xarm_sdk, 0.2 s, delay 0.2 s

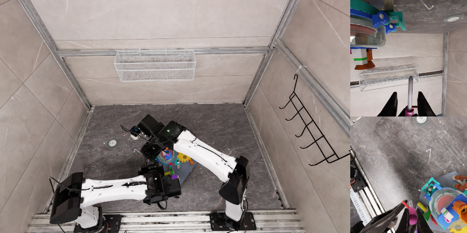R 236 72 238, 15 46 -88, 85 -52 -13, 11. L 221 69 199, 92 25 -31, -25 97 4, 26. Camera -104 -50 896, 64 0 -77, -2 -100 -1
right.set_servo_cartesian([235.9, 72.0, 238.0, -171.7, -27.7, 54.7])
right.set_gripper_position(99)
left.set_servo_cartesian([220.6, 69.3, 199.2, 172.0, 71.5, -173.3])
left.set_gripper_position(235)

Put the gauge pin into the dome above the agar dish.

right.set_servo_cartesian([233.5, 69.4, 239.3, -171.7, -27.3, 54.7])
right.set_gripper_position(12)
left.set_servo_cartesian([221.1, 69.4, 199.9, 171.7, 71.8, -173.6])
left.set_gripper_position(245)
